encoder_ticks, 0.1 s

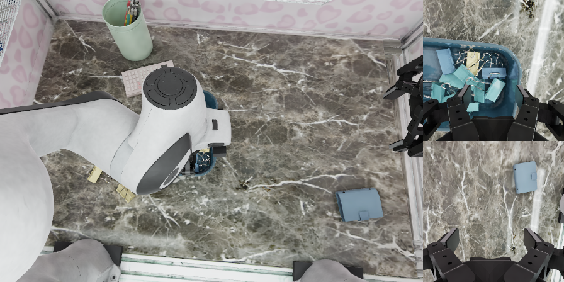R joints 1 -40 -1 -153 0 113 44, 335 -305 313, 1 1 -100, -100 -2 -1, 85. L joints 1 -8 -42 -158 -14 150 9, 295 60 113, -3 -1 -100, -99 -12 3, 59. Camera 147 -3 754, 28 2 -96, 8 -100 0
2057,1590,2040,307,2049,3336,2549,85,2054,1958,1571,252,1892,3754,2146,59

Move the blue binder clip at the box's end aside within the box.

2057,1590,2040,307,2049,3336,2549,85,2062,1981,1551,247,1939,3791,2092,30
